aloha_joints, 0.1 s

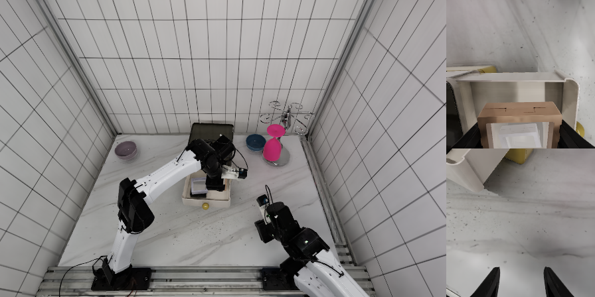R joints 32 32 29 -48 4 5, 171 -212 125, 56 26 -79, 43 -90 0, 50. L joints -48 125 124 -74 2 48, 316 -54 176, 14 -23 -96, -98 10 -17, 69. Camera -127 -62 902, 65 0 -76, 0 -100 0
[-0.835, 2.173, 2.172, -1.300, 0.027, 0.838, 0.75, 0.558, 0.561, 0.504, -0.842, 0.073, 0.089, 0.54]

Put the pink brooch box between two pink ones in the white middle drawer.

[-0.821, 2.223, 2.127, -1.271, 0.065, 0.851, 0.63, 0.558, 0.561, 0.504, -0.842, 0.073, 0.089, 0.54]
